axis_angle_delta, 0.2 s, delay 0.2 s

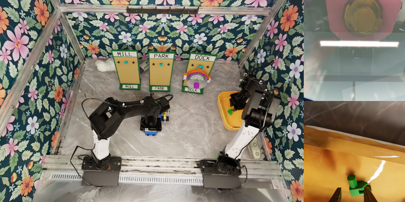R 341 -433 40, -1 2 -100, -95 -32 0, 30. L 179 57 38, -16 2 -99, 0 -100 -2, 66. Camera -187 37 990, 51 2 -86, 3 -100 0

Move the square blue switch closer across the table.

right position: 0.4 -0.1 -1.0; rotation: 0.67 0.40 0.63 3.3; gripper: 3.0
left position: 0.1 -0.2 1.1; rotation: -0.72 0.69 -0.09 0.6; gripper: 9.2
